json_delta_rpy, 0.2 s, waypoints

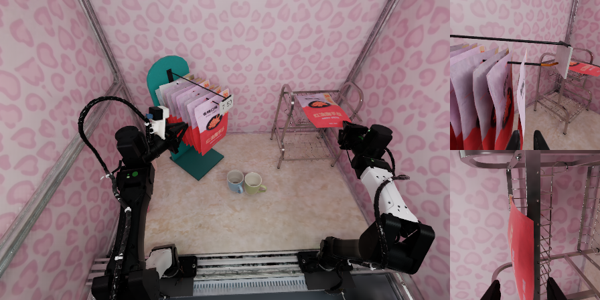R 422 -417 346, 98 -9 -17, -17 2 -98, 37. L 335 219 449, 75 -66 2, -66 -75 7, 13. Camera -145 95 870, 66 -2 -75, -3 -100 0

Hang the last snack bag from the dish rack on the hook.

{"right": {"position": {"x": 1.6, "y": 6.3, "z": 2.0}, "rotation": {"roll": -0.2, "pitch": -0.5, "yaw": 0.7}, "grip": 0.39}, "left": {"position": {"x": -0.2, "y": -0.2, "z": -0.3}, "grip": 0.15}}
